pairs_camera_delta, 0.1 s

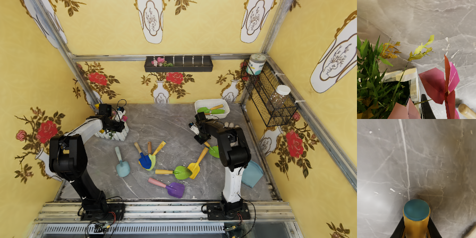R 155 135 988, 6 42 91, 73 -64 25, 24. L -360 51 968, 17 17 97, 95 23 -21, 7. Camera 862, -2 -64 -77

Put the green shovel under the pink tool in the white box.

R: position x=+3 y=-1 z=-1 rotation rx=-1.0 ry=+0.0 rz=+0.0 grip=-24 | L: position x=+0 y=+13 z=+0 rotation rx=-2.5 ry=+0.1 rz=+0.2 grip=-7
